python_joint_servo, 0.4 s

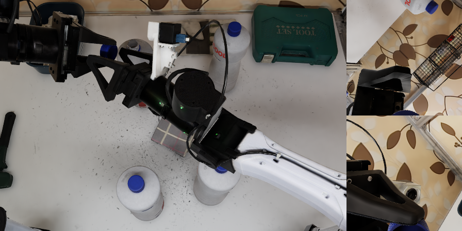R joints 53 93 73 24 1 44, 316 111 381, 61 79 9, 61 -39 -70, 90. L joints -9 94 115 -76 54 -81, 326 119 387, 22 -84 -49, 69 -21 69, 30. Camera -1 -2 854, 40 1 -92, 0 -100 -1
right.servo_j([0.926, 1.623, 1.278, 0.424, 0.014, 0.768])
right.gripper.move(0.090)
left.servo_j([-0.156, 1.635, 2.003, -1.321, 0.941, -1.406])
left.gripper.move(0.030)

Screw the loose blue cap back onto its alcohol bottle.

right.servo_j([0.887, 1.473, 1.141, 0.413, -0.022, 0.759])
left.servo_j([-0.177, 1.636, 2.021, -1.343, 0.885, -1.374])
left.gripper.move(0.014)
